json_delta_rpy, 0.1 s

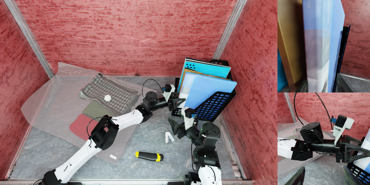R 269 -240 213, 85 49 -17, 50 -87 -1, 60. L 424 -305 166, 21 -96 16, -97 -19 13, 47. Camera -127 -60 872, 64 -1 -77, 0 -100 1

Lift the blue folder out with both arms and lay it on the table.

{"left": {"position": {"x": -0.3, "y": 0.3, "z": 1.7}, "rotation": {"roll": -0.2, "pitch": 0.0, "yaw": 0.1}}}
